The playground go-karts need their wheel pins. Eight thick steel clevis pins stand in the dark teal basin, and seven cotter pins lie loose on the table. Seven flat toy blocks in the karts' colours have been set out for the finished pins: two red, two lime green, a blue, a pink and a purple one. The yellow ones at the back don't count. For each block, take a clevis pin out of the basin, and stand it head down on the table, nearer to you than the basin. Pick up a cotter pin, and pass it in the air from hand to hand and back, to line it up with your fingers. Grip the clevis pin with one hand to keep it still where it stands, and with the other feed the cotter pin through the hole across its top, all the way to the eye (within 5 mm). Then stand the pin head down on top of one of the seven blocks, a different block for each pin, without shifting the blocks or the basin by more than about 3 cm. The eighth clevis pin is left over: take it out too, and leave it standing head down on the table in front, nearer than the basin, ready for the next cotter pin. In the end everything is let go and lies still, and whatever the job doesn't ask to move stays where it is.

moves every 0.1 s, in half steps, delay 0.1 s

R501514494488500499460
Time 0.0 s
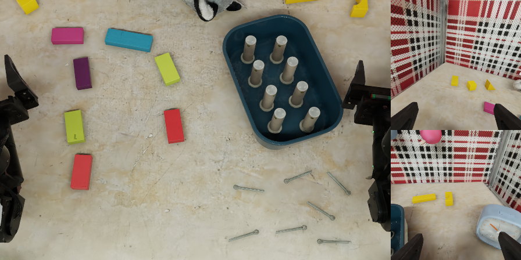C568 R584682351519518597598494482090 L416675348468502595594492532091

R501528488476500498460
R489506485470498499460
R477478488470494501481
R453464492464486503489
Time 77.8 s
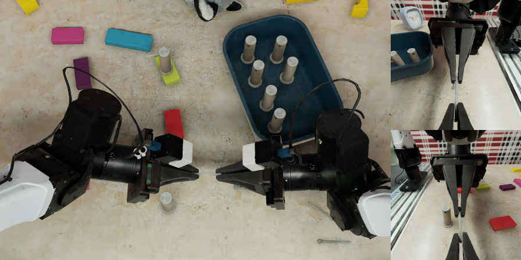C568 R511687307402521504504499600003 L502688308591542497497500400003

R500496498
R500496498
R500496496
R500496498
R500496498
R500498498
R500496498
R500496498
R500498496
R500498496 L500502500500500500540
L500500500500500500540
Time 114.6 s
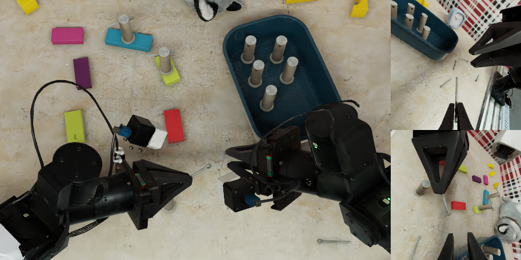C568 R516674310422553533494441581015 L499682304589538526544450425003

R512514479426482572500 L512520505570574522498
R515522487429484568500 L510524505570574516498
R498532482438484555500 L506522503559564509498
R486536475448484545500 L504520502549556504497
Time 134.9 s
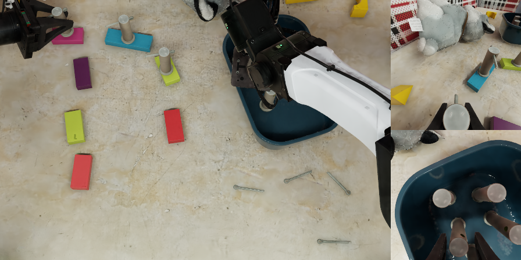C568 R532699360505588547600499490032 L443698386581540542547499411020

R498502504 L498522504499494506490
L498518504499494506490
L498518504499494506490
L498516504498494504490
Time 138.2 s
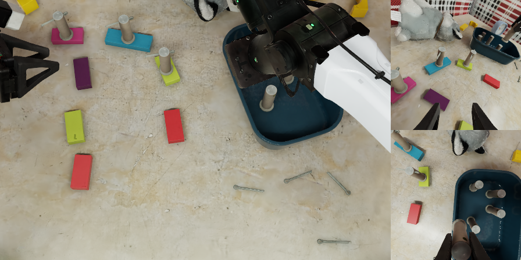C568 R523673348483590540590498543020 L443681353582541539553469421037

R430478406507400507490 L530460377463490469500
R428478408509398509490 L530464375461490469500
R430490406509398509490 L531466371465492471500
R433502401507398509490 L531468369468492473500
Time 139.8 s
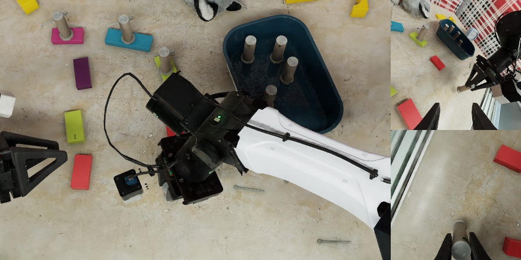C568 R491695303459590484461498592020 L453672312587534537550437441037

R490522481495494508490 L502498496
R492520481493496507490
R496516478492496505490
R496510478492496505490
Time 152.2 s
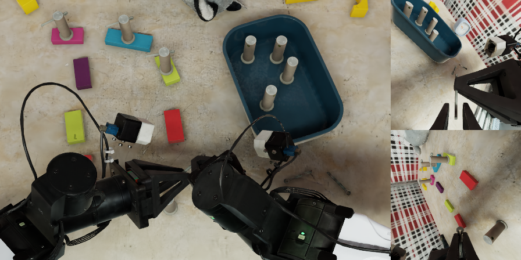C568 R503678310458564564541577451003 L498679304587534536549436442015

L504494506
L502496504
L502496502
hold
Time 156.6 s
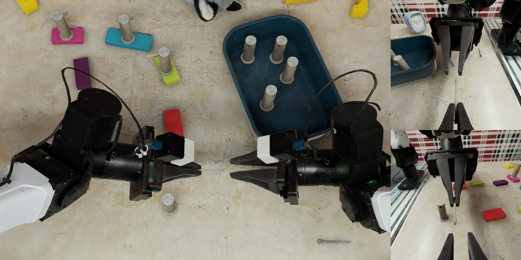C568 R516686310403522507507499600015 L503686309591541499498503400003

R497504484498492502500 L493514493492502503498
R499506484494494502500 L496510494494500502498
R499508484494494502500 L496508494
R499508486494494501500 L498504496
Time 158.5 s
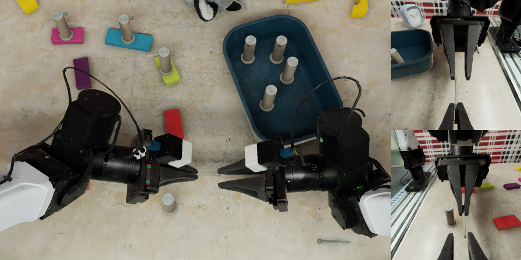C568 R511687306402521501501502600015 L501688307590542497497498400003

R495492514506504499500 L504496502
R497492514506504501500 L504496502
R497492514506504501500 L502496502
R497492514506504501500 L502496504
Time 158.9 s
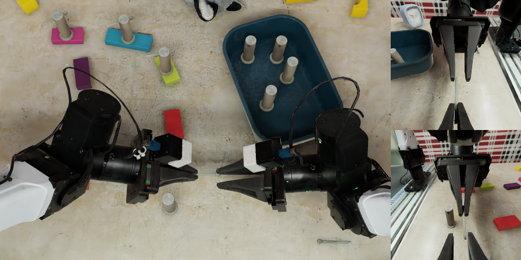C568 R511687306402521501501502600015 L502688308591542497497499400003

R497492512506504499500 L502496504
R497494512
R499494508
R500496504
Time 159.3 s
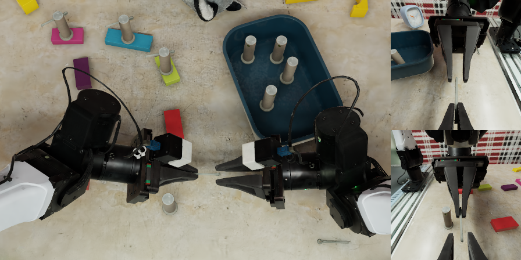C568 R511686307402521503503500600015 L502688308591542497497499400003

hold
hold
hold
hold
hold
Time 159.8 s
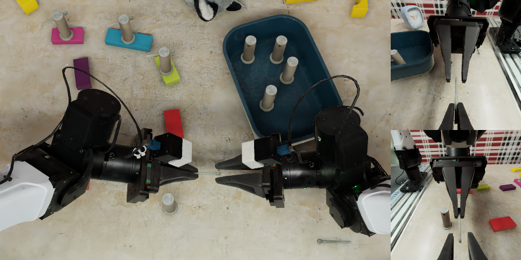C568 R511686308402521503503500600015 L502688308591542497497499400003

R500500498500500500485
R500502500500500500485
R500502500500500500495
hold
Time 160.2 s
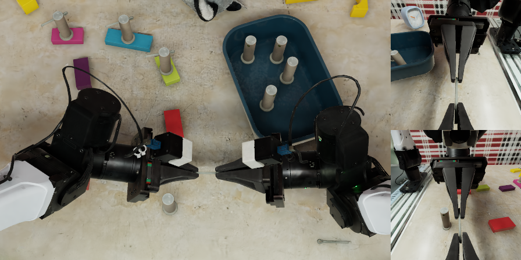C568 R511686308402521504504499600003 L502688308591542497497499400003

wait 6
L498500500500500500540
L500500500500500500540
L500500498500502500528
hold
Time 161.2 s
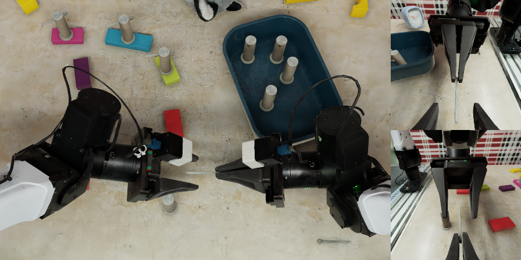C568 R511686308402521504504499600003 L502688308591542498498499400041

hold
L500502496
L500504496
L488502497
L476502498500502500500
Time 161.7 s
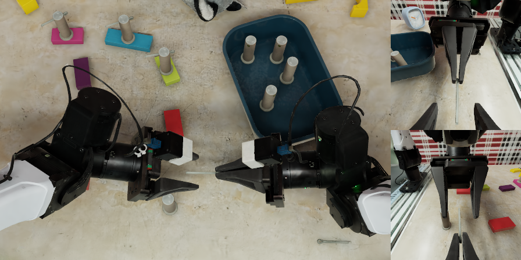C568 R511686308402521504504499600003 L502687308591542498498500400043

R500502496504500502498 L471500484506500498500
R498502496508502503498 L469498470509500493500
R497514488508502505498 L476520452511504491500
R497522484506504503498 L484538453511506491500
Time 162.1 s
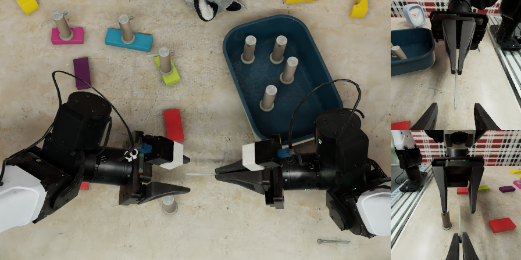C568 R510687307402520503503497600003 L498689306591542499499501400043

R498532478504506504498 L485566465506504496500
R498532476504506502498 L486584477500504498500
R498534480500506500498 L487570485498502498500
R499530486498508500498 L491546489500502498500
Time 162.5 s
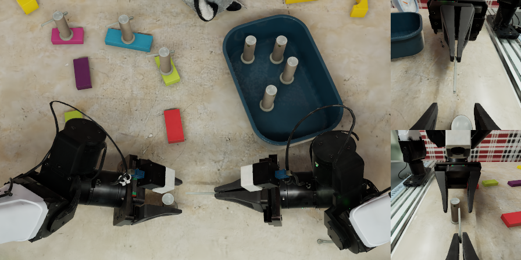C568 R510694301402521502502499600003 L495701301590544497498498400043

R494516497500508500498 L496510496507502493500
R492506503502506502498 L500496498507502493500
R489492509504504502498 L498498496504502496500
R489494509 L495502492
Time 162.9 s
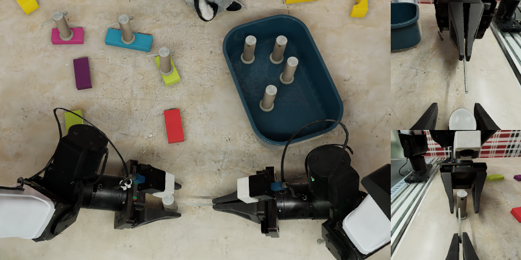C568 R510698298402521503503500600003 L495705301590543498498499400043

R491496509 L495502490
R493496513 L495502490
R497496514 L495502490
R497496514 L495502492
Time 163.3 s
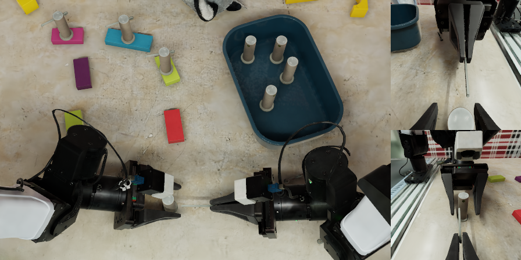C568 R509698298402521502502500600003 L494705300590543498498499400043

R499496512
R499496512
R499498510
R499498508
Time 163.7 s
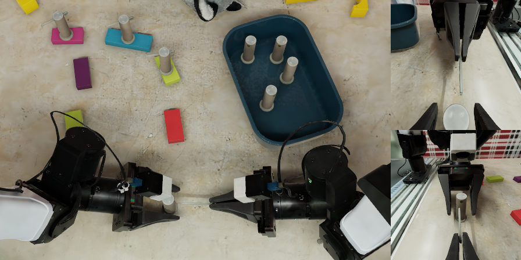C568 R508698299402521503503500600003 L494705300590542497497499400043

R500498504
hold
hold
hold
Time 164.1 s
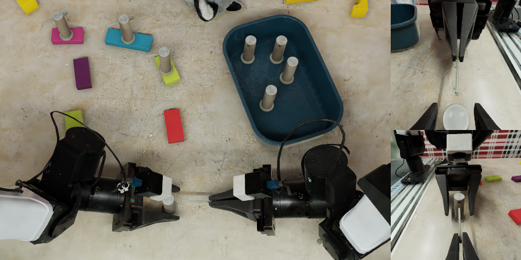C568 R508698299402521504504500600003 L494705300591542497497499400043

R498494500 L500500502500500500460
R498490502 L500500502500500500460
R498490502 L500500500500500500478
R498494502 L500500500500500500481
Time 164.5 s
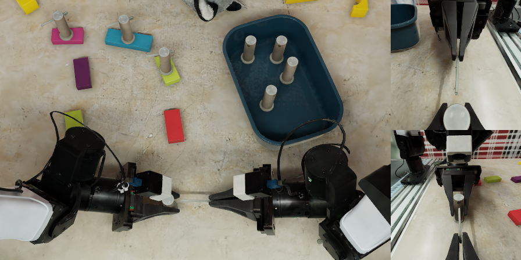C568 R508697300402521505505499600003 L494705300591542497497499400020

R498500498 L500500500500500500481
R498502498 L502500500500500500481
R498502498
R498502496
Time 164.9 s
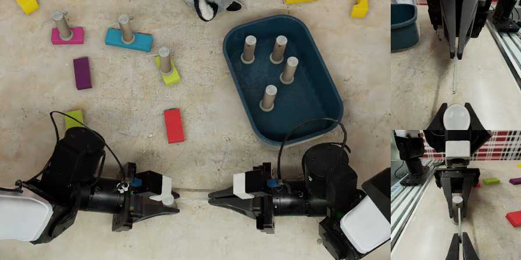C568 R508696300402521505505499600003 L494705300591542497497499400020

R498502496
hold
hold
hold
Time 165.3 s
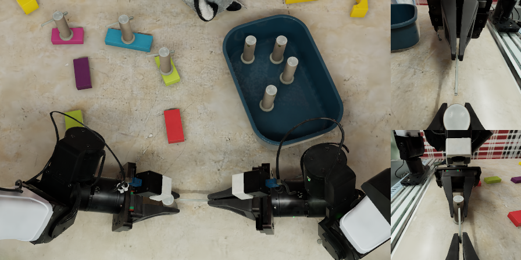C568 R508697300402521505505500600003 L494705300591542497497499400020

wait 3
R498500500
R496500500
R494500501
R494500501
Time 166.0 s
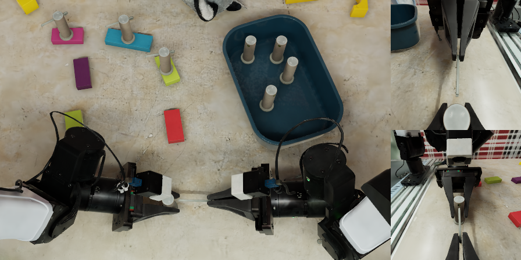C568 R507697299402521504504500600003 L494705300591542497497499400020

R496500502
R496502502
R496502502
R496502502
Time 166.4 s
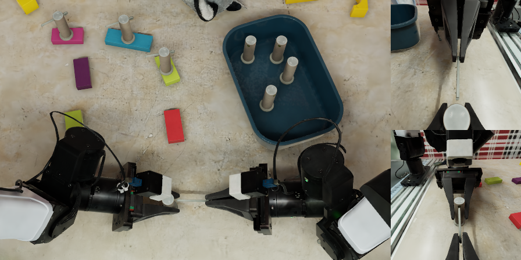C568 R507696299402521504504500600003 L494705300591542497497499400020

R496502502
R496502502
R496502502
R496504500
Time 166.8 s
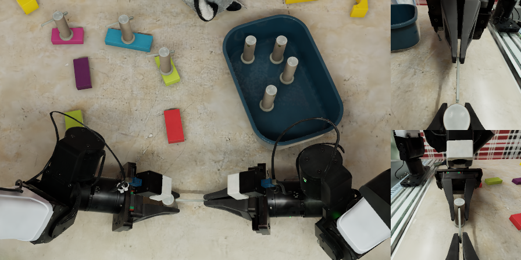C568 R506696299402521504504500600003 L494705300591542497497499400020

R496504502
R498504502
R498502502
R498504502
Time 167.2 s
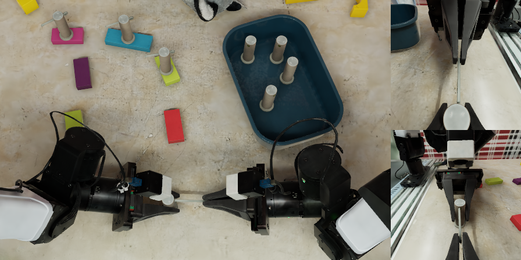C568 R506696299402521504504500600003 L494705300591542497497499400020

R498504502
hold
hold
hold
hold
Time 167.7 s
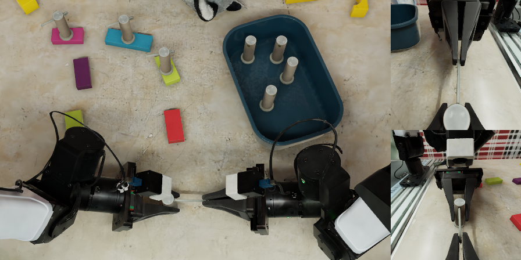C568 R506697299402521505505500600003 L494705300591542497497499400020

R500498502
hold
hold
R498498502
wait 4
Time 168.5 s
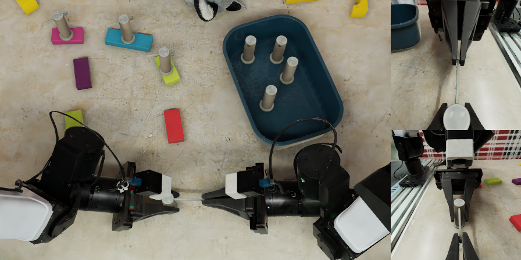C568 R505696300402521505505499600003 L494705300591542498498499400020

hold
hold
hold
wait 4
R500502498
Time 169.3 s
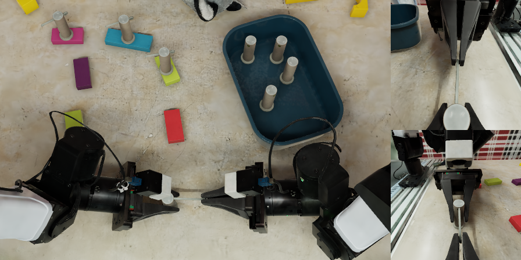C568 R505696300402521505505499600003 L494705300591542498498499400020

R500502496
R498502496
R498502496
hold
hold
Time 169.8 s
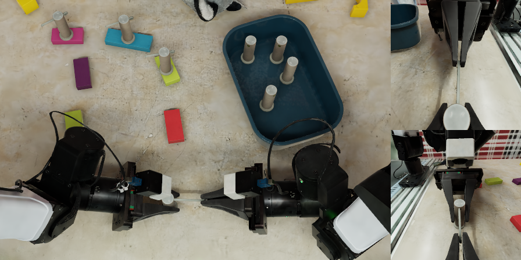C568 R505697300402522505505499600003 L494705300591542498498499400020

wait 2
R496500500
R494500502500502502498
R488500503
R484502505
